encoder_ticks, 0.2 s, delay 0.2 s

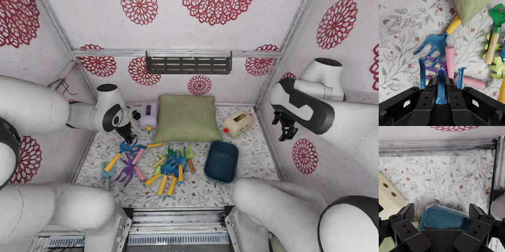R joints -10 -42 -14 -156 -10 115 31, 297 -441 302, 0 1 -100, -100 4 0, 85. L joints -9 -19 1 -162 2 140 -23, 346 259 168, -4 3 -100, -53 -85 0, 9. Camera -129 -35 868, 63 -2 -78, -2 -100 1
1931,1575,1894,272,1939,3356,2398,85,1947,1827,2055,207,2073,3642,1792,9

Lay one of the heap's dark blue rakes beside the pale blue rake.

1931,1575,1894,272,1939,3356,2398,85,2005,1920,2089,287,2150,3623,1845,0
